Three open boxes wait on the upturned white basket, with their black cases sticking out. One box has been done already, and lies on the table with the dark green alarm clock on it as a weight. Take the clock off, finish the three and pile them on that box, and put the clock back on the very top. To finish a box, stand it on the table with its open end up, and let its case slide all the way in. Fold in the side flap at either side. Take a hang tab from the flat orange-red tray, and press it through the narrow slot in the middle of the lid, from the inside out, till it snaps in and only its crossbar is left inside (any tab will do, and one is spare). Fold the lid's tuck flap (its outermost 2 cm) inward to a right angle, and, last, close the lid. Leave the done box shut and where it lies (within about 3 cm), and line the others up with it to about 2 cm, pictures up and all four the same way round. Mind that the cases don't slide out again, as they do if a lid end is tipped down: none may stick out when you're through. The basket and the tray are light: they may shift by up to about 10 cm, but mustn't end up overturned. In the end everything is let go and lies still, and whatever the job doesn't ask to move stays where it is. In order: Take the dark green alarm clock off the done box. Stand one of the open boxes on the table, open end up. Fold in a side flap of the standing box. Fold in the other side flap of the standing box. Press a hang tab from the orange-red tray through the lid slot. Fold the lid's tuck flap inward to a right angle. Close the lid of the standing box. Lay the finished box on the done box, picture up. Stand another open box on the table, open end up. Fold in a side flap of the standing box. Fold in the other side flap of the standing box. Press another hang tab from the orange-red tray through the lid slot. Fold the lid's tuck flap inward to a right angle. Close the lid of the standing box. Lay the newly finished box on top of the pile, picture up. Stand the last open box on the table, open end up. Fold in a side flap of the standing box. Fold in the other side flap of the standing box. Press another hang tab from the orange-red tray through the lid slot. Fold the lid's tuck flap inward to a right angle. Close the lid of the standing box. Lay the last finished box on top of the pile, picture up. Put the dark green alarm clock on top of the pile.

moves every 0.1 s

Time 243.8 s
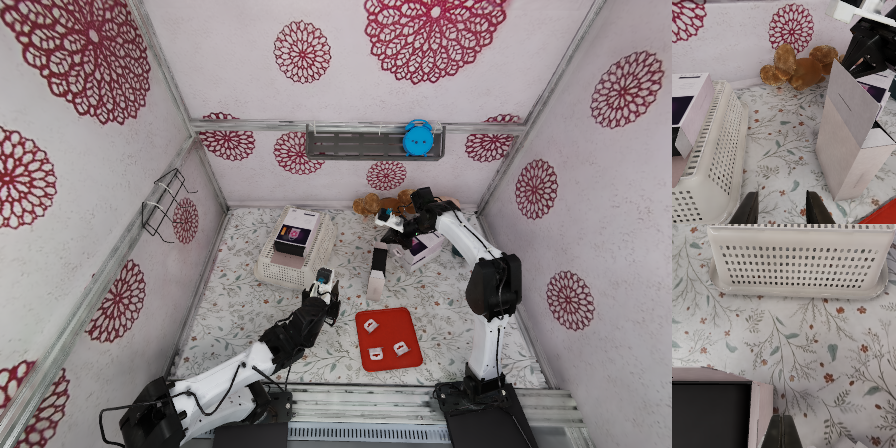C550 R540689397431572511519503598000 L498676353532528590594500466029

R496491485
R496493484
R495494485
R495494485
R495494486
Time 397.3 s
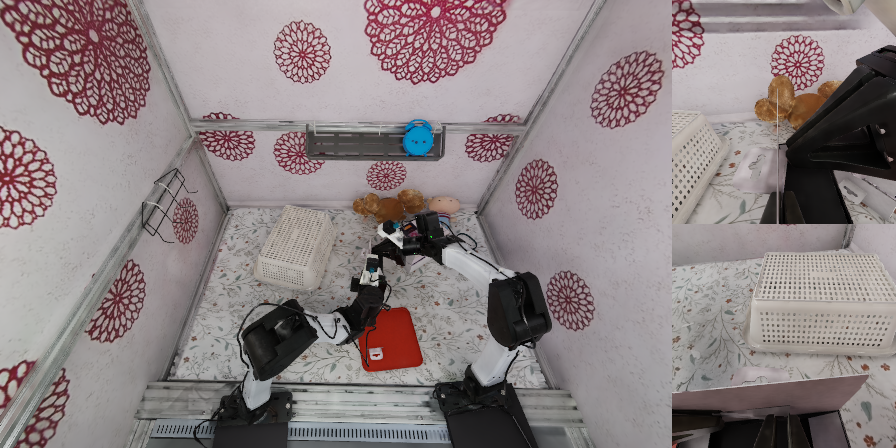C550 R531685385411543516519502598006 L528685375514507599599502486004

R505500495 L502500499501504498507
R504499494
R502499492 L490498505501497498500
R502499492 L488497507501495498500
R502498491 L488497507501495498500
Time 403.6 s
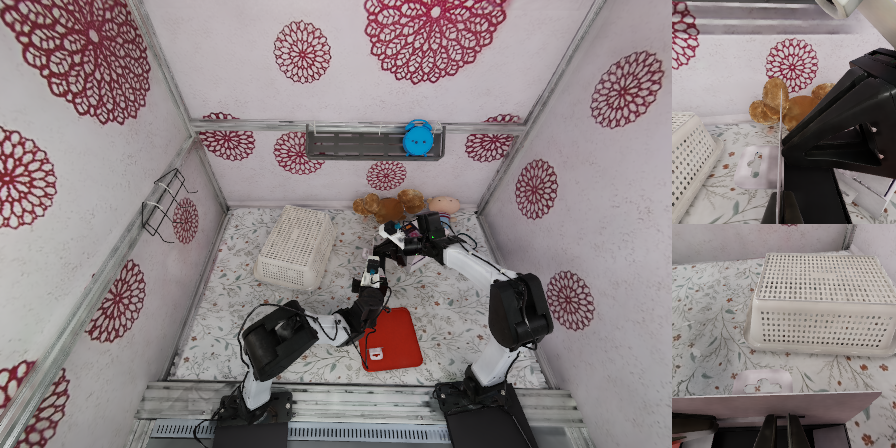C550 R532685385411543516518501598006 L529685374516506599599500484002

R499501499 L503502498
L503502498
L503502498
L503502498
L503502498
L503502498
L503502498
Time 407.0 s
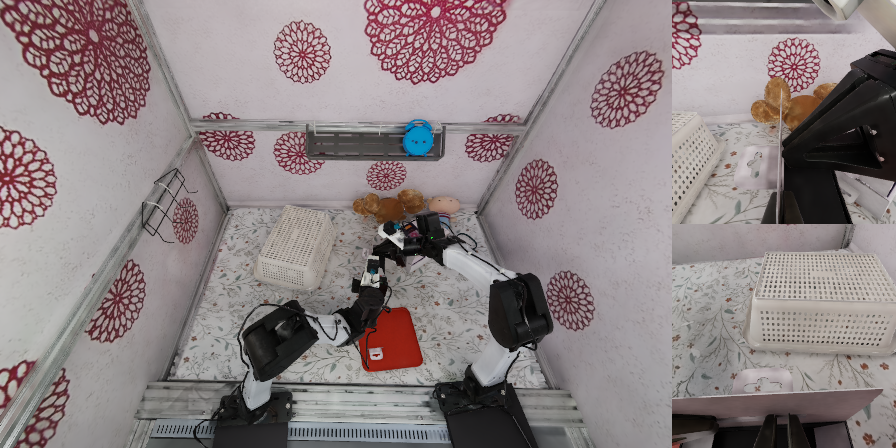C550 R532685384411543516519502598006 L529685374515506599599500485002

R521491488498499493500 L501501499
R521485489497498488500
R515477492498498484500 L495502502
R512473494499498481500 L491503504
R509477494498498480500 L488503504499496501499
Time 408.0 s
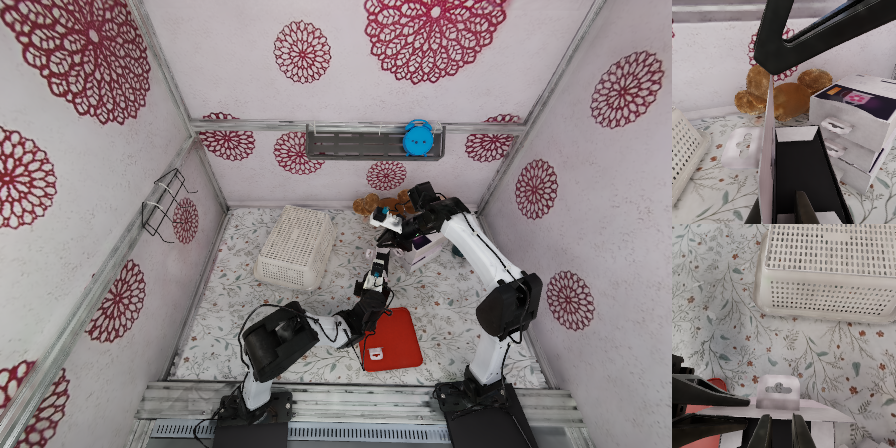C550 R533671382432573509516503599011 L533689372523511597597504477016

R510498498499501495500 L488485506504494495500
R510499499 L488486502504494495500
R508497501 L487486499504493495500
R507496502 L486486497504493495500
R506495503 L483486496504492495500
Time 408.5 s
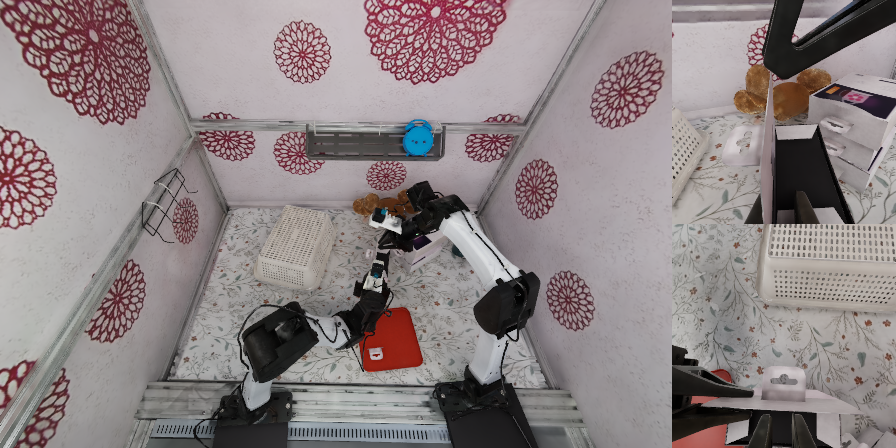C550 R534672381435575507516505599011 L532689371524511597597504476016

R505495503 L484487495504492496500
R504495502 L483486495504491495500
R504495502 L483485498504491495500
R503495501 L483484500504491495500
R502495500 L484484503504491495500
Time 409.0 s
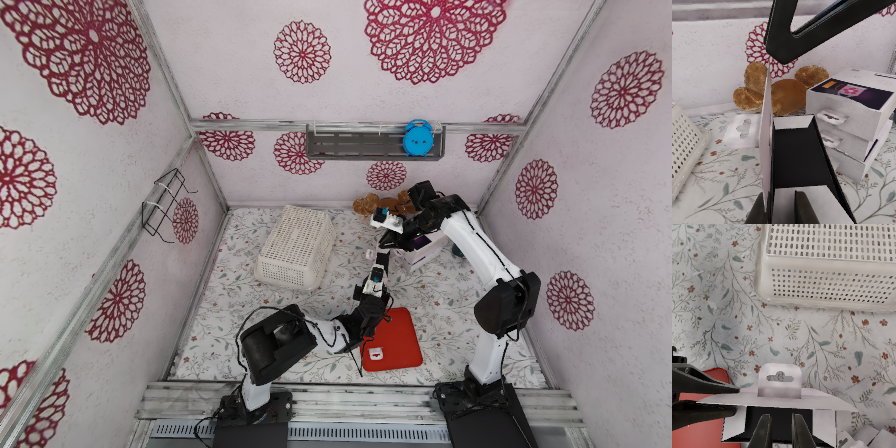C550 R535672381435575508516504599011 L532690368524511596597504475016

R500495499 L484484504504490495500
R500496499 L484483504504490494500
R500496499 L484483504504491494500
R500497499 L486484504504492494500
L489484503504493495500
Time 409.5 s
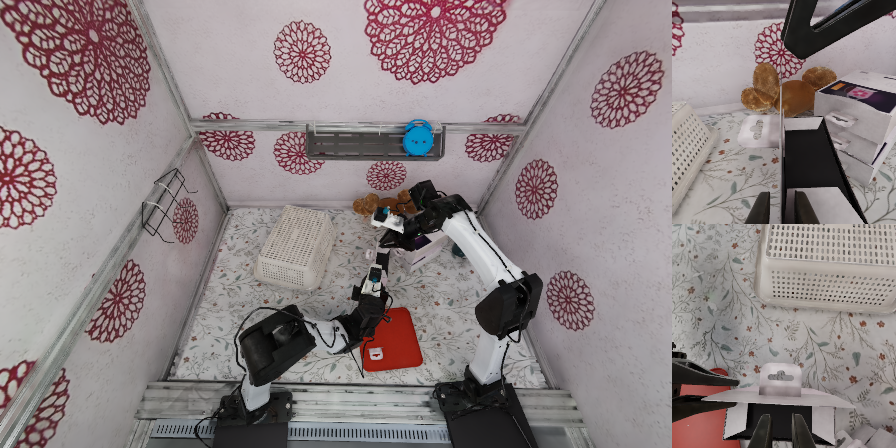C550 R536670381434575509516502599011 L530688369520510597598504480016

L493486503504495495500
L496490502503497496500
L498493502502499497500
L500496501
L501498500
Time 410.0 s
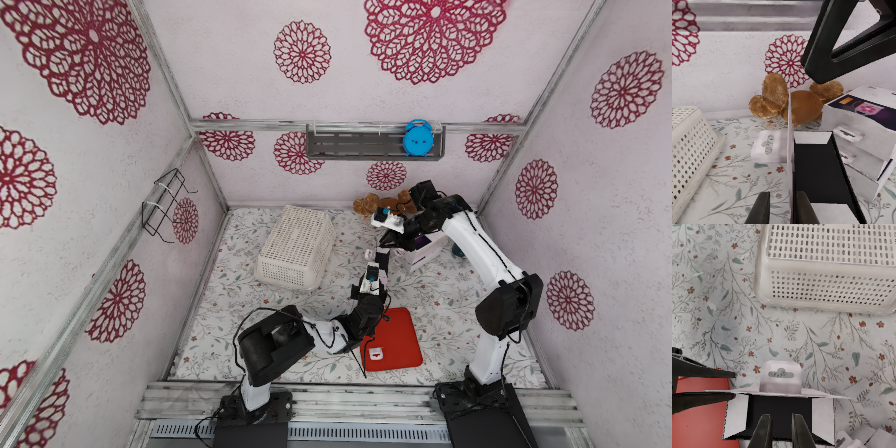C550 R536670381434575509516502599011 L528686369517507598599501483016

hold
hold
hold
hold
R491499504499501500517 L504501499
R482497508499501500517 L506501499
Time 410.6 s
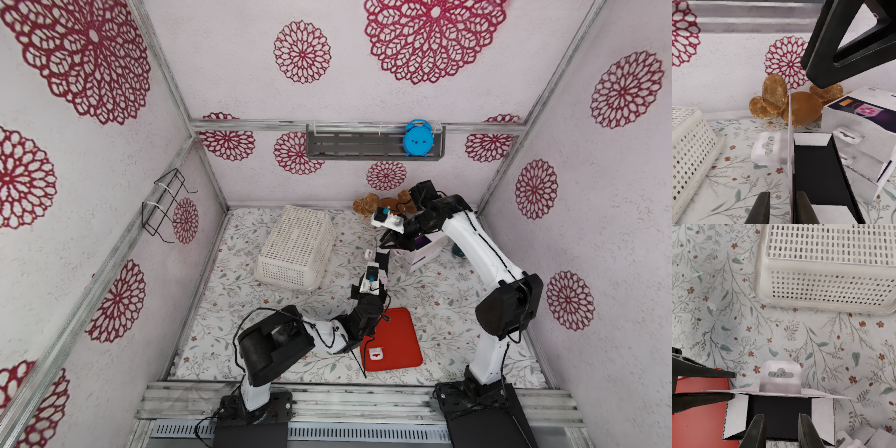C550 R535670382434575509516502599023 L528685369517506598599500483016

R474496512500502500526 L505501499500500501494
R469498514499502499518 L504501500500500501494
R476508510498502498527 L504501500500500501492
R485514509497503497518 L504502500500500500494
R496524506497503497509 L504502501500500500495
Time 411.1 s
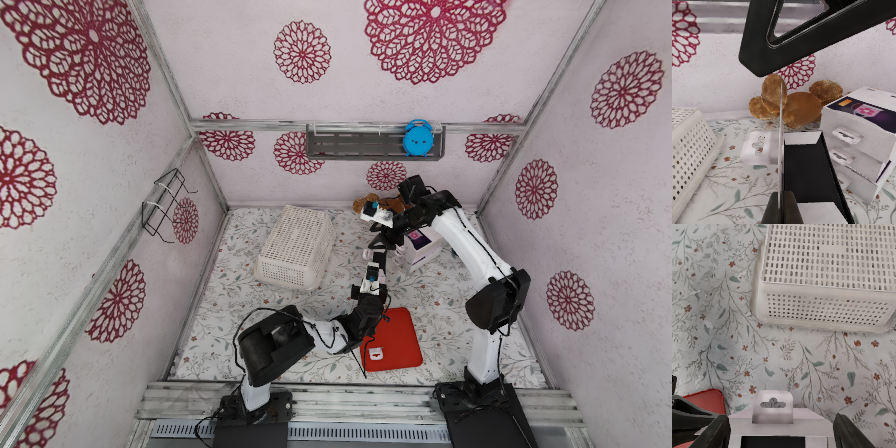C550 R527668384433573510516501599061 L528685369517506598599500483002

R500530506498503497500 L504503501
R500529504498502497500 L503503501
R504517504501502500500 L503503501
R507505504504502503500 L503503501500500501504
R507502502504501503500 L503503501
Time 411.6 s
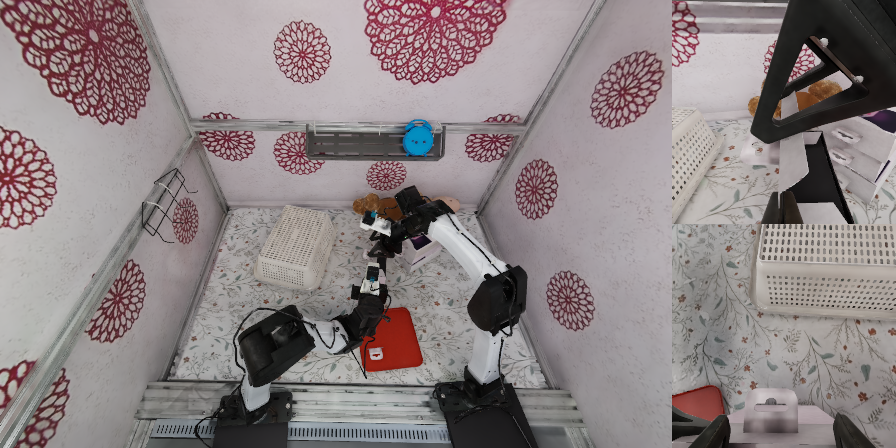C550 R529678384434575507517505598061 L529685369517506598599500483002

R506497502505501509500 L502503501
R503495503506500514500 L501503501
R501496501506500519500 L499503501
R500496502505500521500 L499503501
R498497503504500522500 L499503501
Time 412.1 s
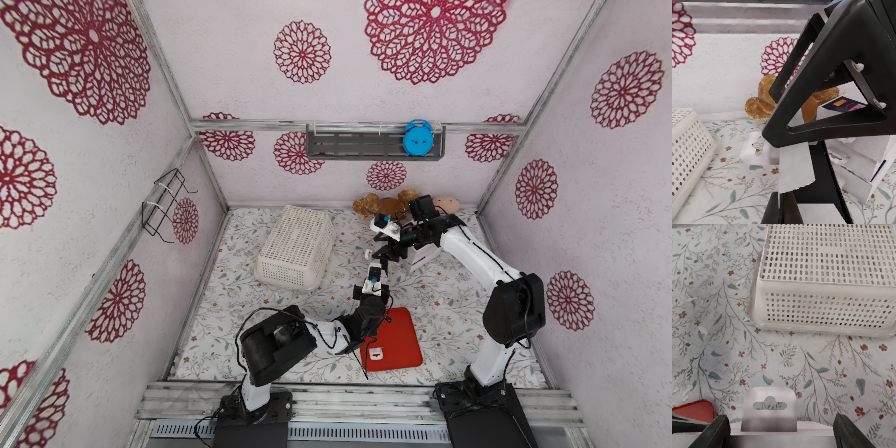C550 R531678383421560513517502599061 L530685368518506598598500482002

R497498504503500522500 L499503500
R496499505503501521500 L499503500
R495500505502501520500 L499503500
R495501505501501519500 L499503500
R495502505501501517500 L500503500
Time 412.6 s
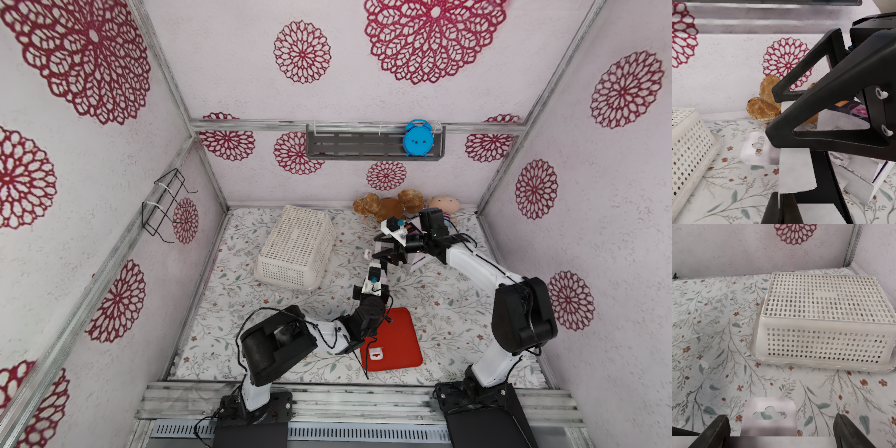C550 R531678383408536515516501599061 L530685369517506598599500483002

R496503504501501516500 L500503500
R497504505500502514500 L501502500
R497504505499502509500 L501502500
R497504505499502505500 L501502500
R497504505 L501502500
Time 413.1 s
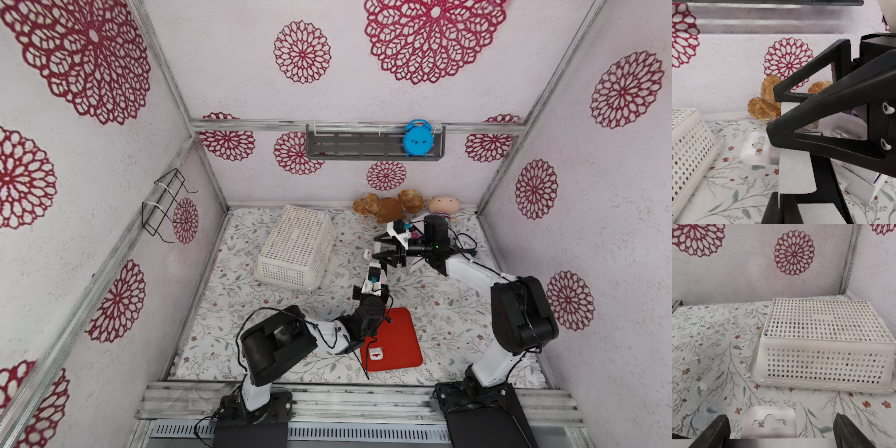C550 R531678383404522516517501599061 L530685369516506598599500483002

R497505505 L501502500
R497505504 L500502500
R497506504 L500502500
R498507503 L500502500
R499505502 L500502500
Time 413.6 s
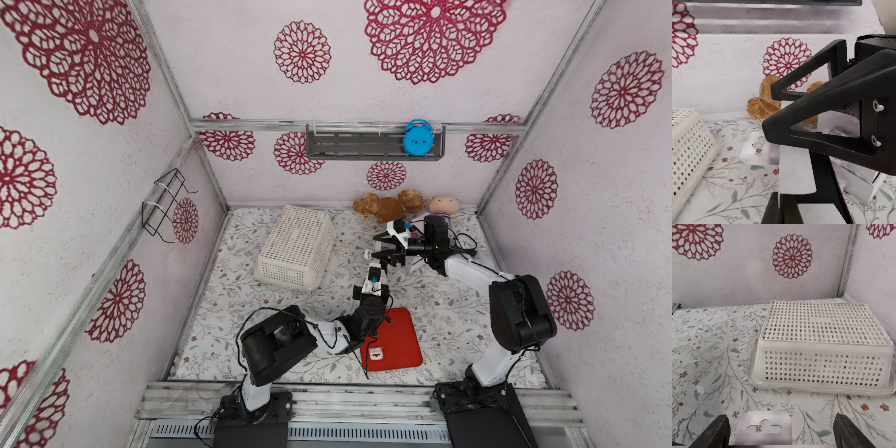C550 R530678384404520517517501599061 L530685369517506598599500483002

R500505502 L500502500
R500505501 L500502500
R500505501 L500502500
R500505501 L500502500
R501505501 L500502500
R501505501 L500502500
R501505501 L500502500
R500505501 L500502500
R500504501 L500502500
R500504500 L500502500
R501504500 L500502500
R501504501
R500504500
R500504500
R500504500
R501504500
R501504500
R500503500
R502495500498500496500
R503486500497500493500
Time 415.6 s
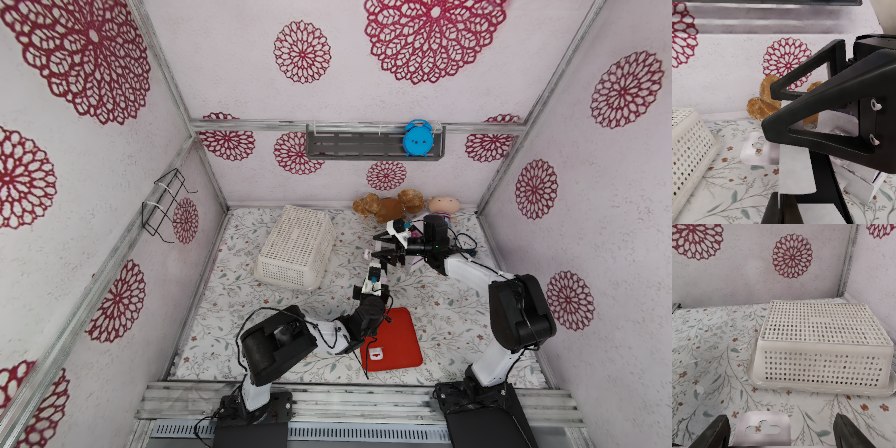C550 R530678385404522516517502599061 L530685369517506598599500483002

R503484500497500491500
R502483498499500490500
R501481497502499490500
R500479497503499489500
R496480496504498487500 L499500500499499500514
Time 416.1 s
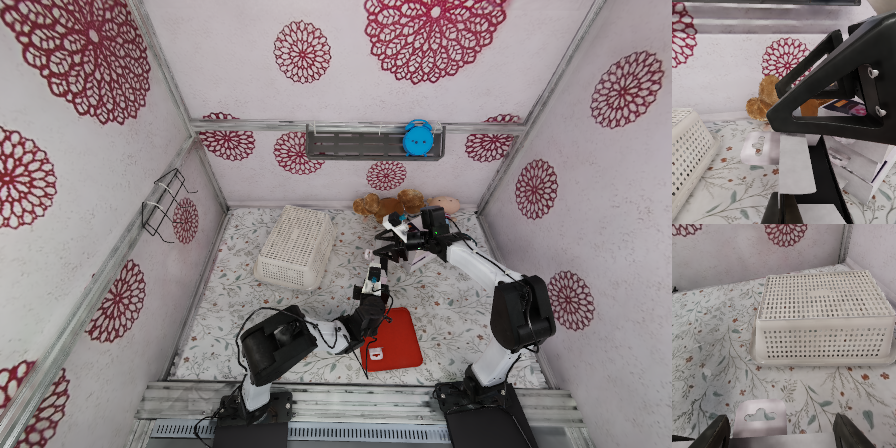C550 R532677386409539516521509597061 L530686369517506598598501483004

R493481495505497484500 L499498500499499500514
R491481494505496482500 L499496500500499499518
R490482494504496481500 L499485500503499495509
R492482494504496482500 L498481489504499493505
R493482494505496484500 L497480481504499493500
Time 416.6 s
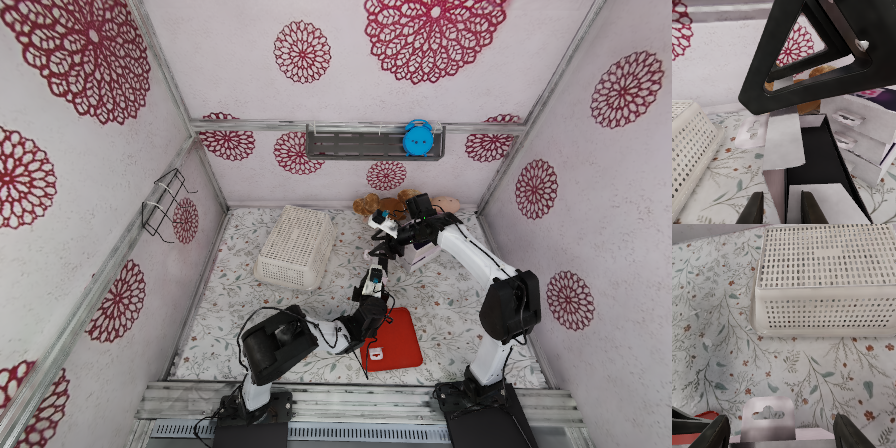C550 R529678385423563511521509597061 L530690368517511598598506482023

R495482495505496487500 L495480475504499493500
R496481497506497493500 L495479479504499493500
R496480498506497495500 L494476482504498492500
R495480499506497497500 L493469486506497489500
R493480500506497498500 L492465486506496488500
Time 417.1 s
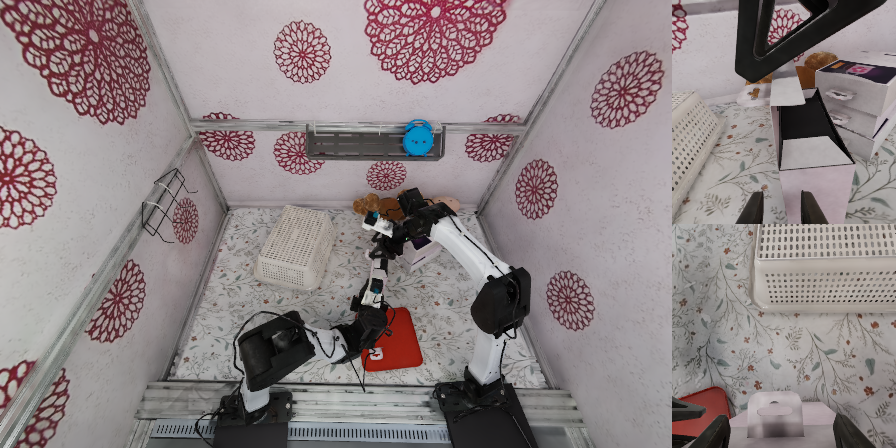C550 R529679383434575507521509597061 L529693361519514597597510480023

R492479500507497499500 L494465486507496488500
R491476501508497501500 L494466488506496487500
R490472503510497502500 L493468488506496488500
R489470505510496503500 L493468489506497488500
R488470505510496503500 L494467489506497488500
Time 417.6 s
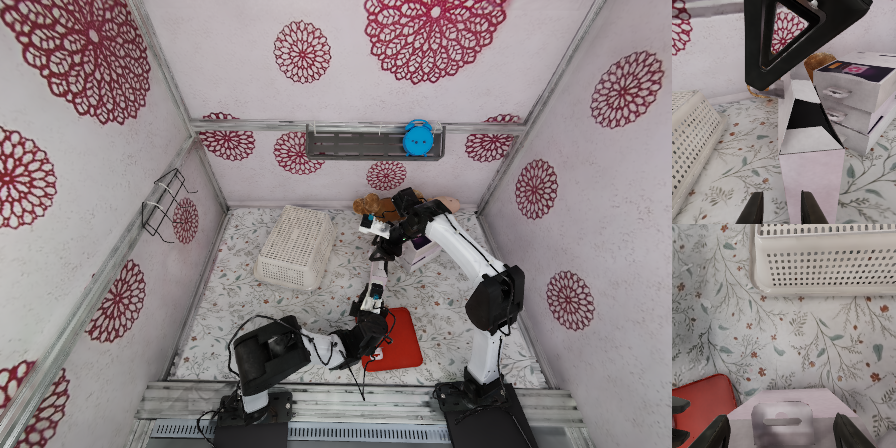C550 R530681382441581505522510597061 L528692357518513597597511480023

R489471506510496505500 L495468492506497487500
R489472504510496506500 L495468495506497487500
R490472505510496507500 L495469497506496488500
R488471506511496508500 L495469497506496488500
R489473506510497508500 L496468497506497487500
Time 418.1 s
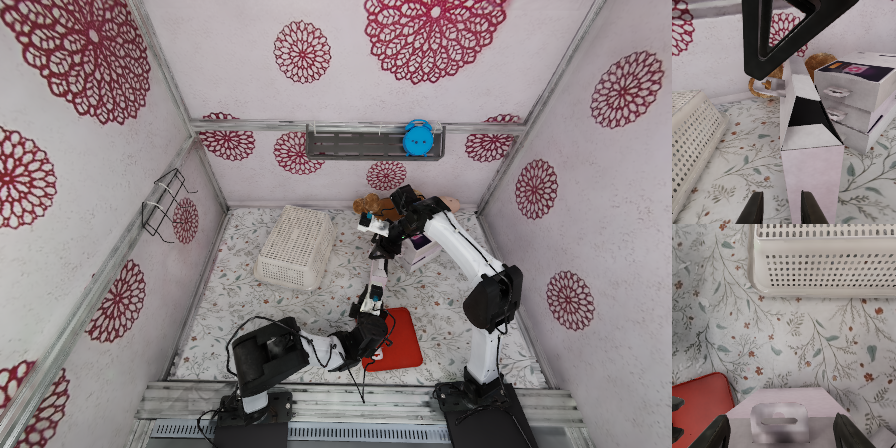C550 R529679383442581506521507598061 L528692356518513598598511481023

R491479503508498507500 L496469497506497487500
R493482501505498506500 L497471498505498488500
R496484499504499505500 L498479499504498490500
R498488498502499503500 L499489499502499494500
R499493498 L501496500501500497500
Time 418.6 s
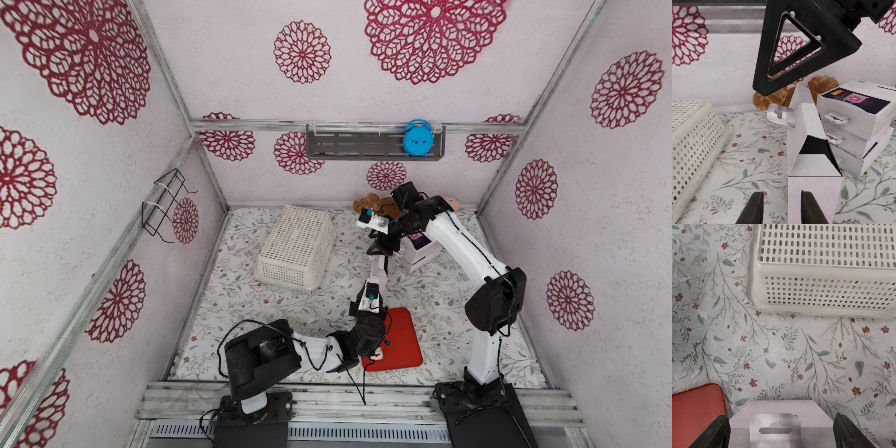C550 R527674383438578510518502598061 L527684356516507598599501484023

R500498499
hold
R501502500
R501502500
R501502500
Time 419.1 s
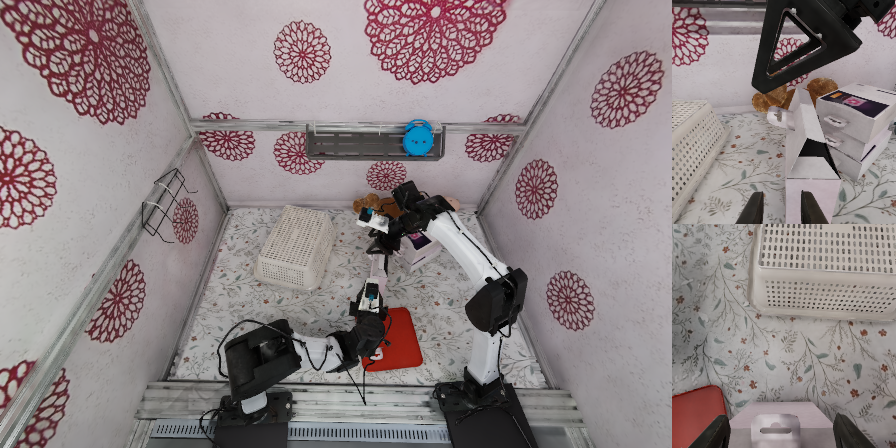C550 R527673383437577510518502598061 L527684356516506598599500484023

R501503500
R501504499
R501504500
R501504500
R501504500
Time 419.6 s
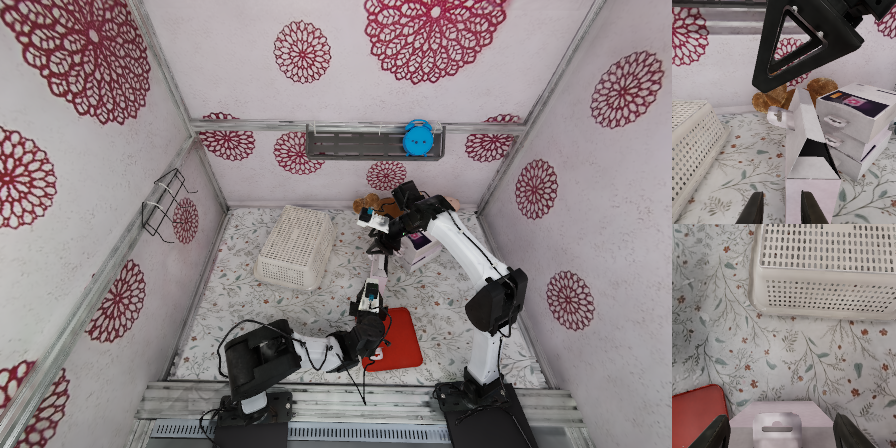C550 R527673383437577510518502598061 L527684356516506598599500484023

R500504500
R500503501
R500503501
R501511499499500492500 L492500499
R502518497497500484500 L483499499
R503525498498500485500 L475498498
R506532499498501488500 L472494498
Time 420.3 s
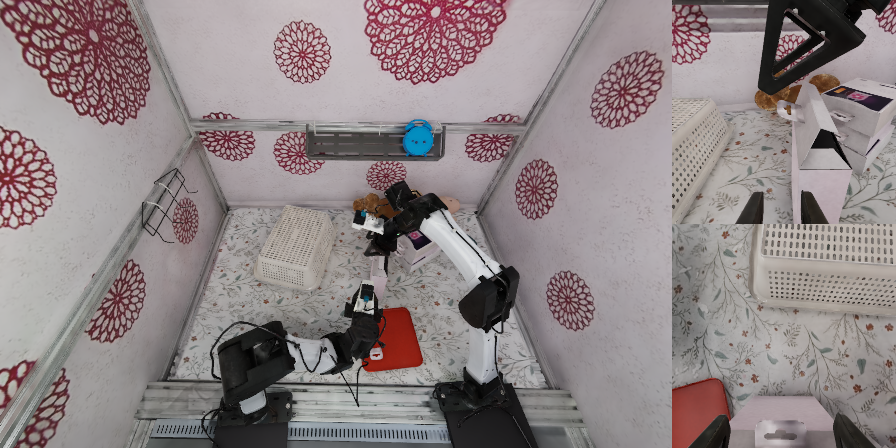C550 R525676382444582508517502599061 L522684355517507598599501483023

R512529498498502492500 L472492499
R513521501500502495500 L473494499
R518508503503501498500 L482497499
R522502502504501500500 L490499500
R529499501505501500500 L497501500
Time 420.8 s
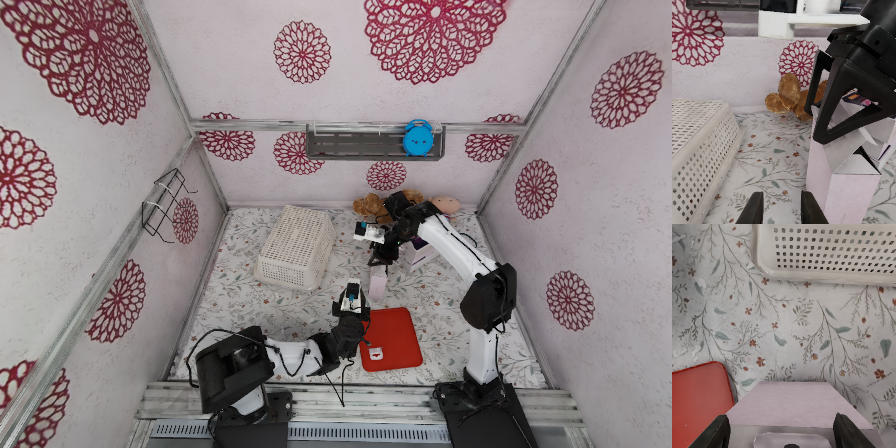C550 R530686380449586503517507598061 L515682355517506598599499483023

R529497500505501501500 L498502500
R520495500505500501500 L497501500
R513500500504500501500 L497501500
R508504501503500501500 L497501500
R507505500 L498500500
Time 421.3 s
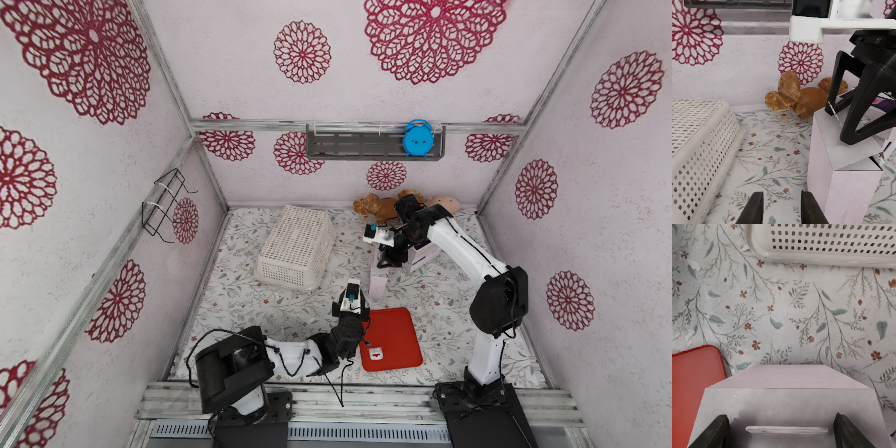C550 R536688379450586504517505598062 L515683354517507598599500483023

R506504501503500501500
R505502502504501502500
R504502502504501502500
R503499502503501502500
R503499503503501502500
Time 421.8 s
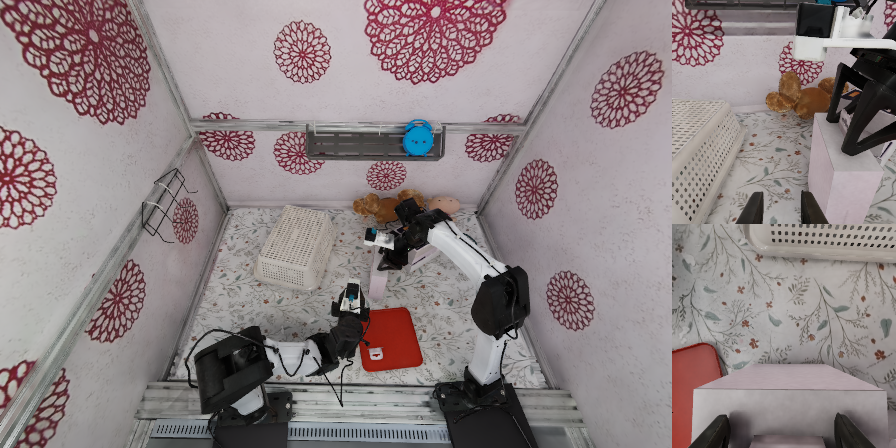C550 R536691379449586505517504598062 L514682354517507598599500483023

R503502502
R504503501
R505502500
R505502500
R505502500
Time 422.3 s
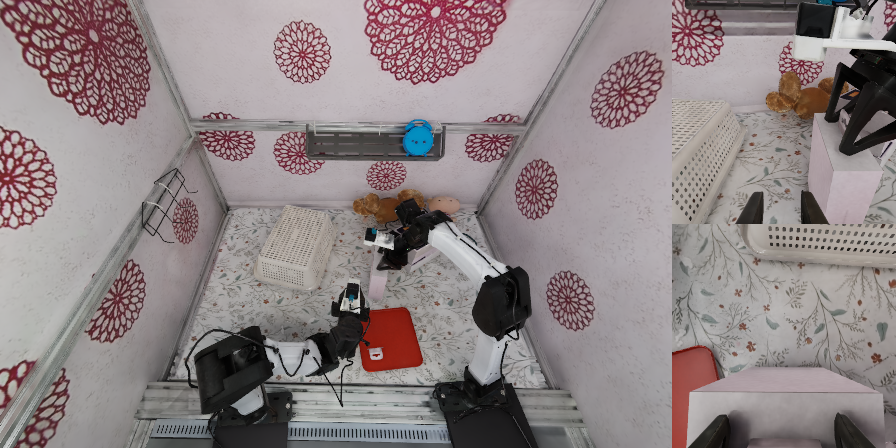C550 R536691380448585507517503599061 L514682354517507598599500483023

R505502500
R505502500
R505502500
R505502500
R505502499
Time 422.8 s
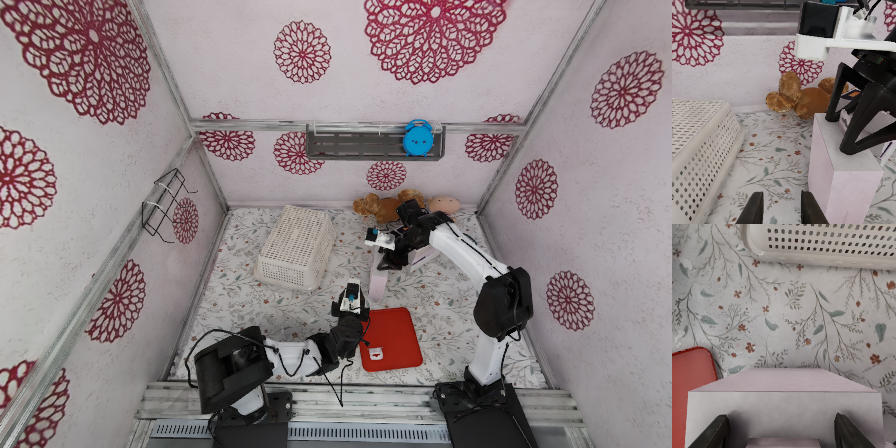C550 R536691380447584507517502598061 L514682354517507598599500483023

R504502499
R503501499
R502502499
R502502499
R502502499
R502502499
R502501499
R502501499
R501501499
R501490499 L486495497498500500500
R500478500 L472490495497501500500
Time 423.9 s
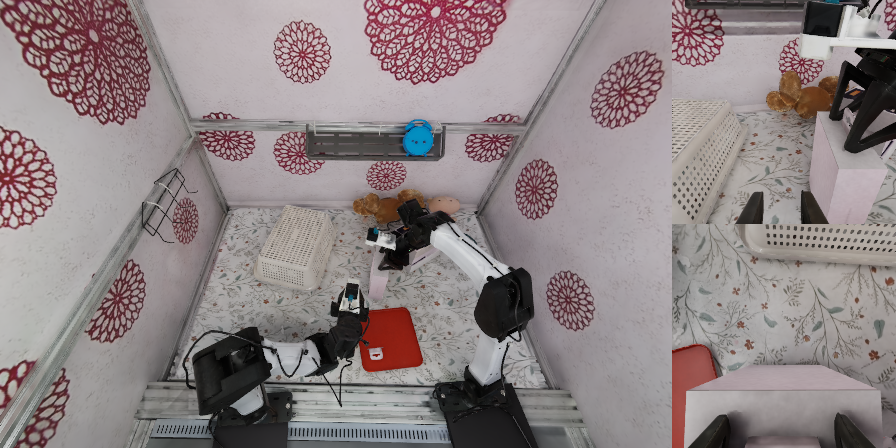C550 R538690379449586507518503598061 L512682354517507598598501483023

R507469497500502501500 L461487493495501500500
R509463498502504505500 L460488492494502501500
R519469492502508508500 L464495491492503503494
R525469488504511510500 L466503491491504506494
R527471484505513513500 L465506491490504507494
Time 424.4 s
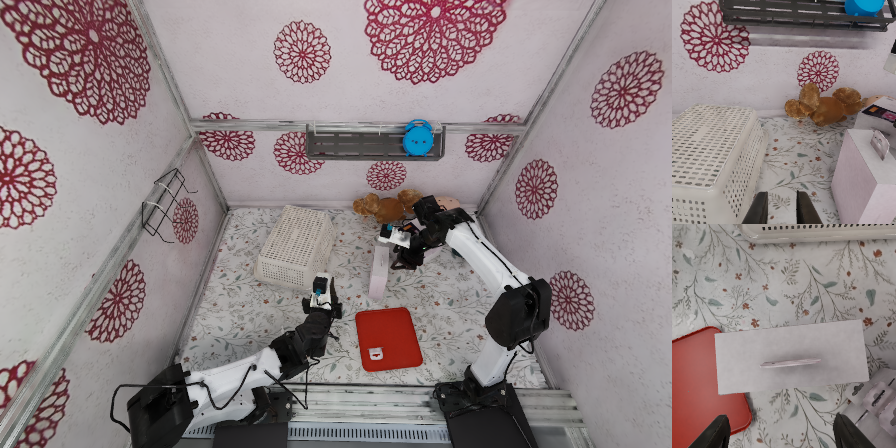C550 R549683375451586511529504596061 L494671352517508598599496483017

R524472486507514515500 L464506490489504507500
R509477495507509514500 L477510492490504507500
R499483498508509515500 L478510492490504507500
R492488499509510516500 L476507492489505506500
R492491498508509515500 L477504493490504505500
